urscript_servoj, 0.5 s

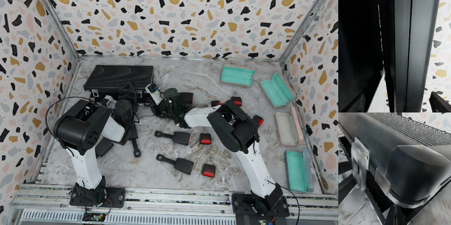R joints 44 136 81 33 -9 -3, 428 149 46, 54 75 -37, 81 -58 0, 0. L joints -18 111 29 73 -21 -92, 436 231 101, 99 8 -12, 12 1 99, 77. Camera -94 32 823, 51 2 -86, 5 -100 0
servoj([0.7670, 2.3765, 1.4216, 0.5701, -0.1636, -0.0578]) # right
rq_move(255) # right
servoj([-0.3163, 1.9308, 0.5143, 1.2800, -0.3726, -1.6133]) # left
rq_move(40) # left

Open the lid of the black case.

servoj([0.7722, 2.3952, 1.4088, 0.5173, -0.1541, -0.0544]) # right
servoj([-0.3000, 1.9373, 0.5448, 1.2473, -0.3515, -1.5963]) # left
rq_move(43) # left
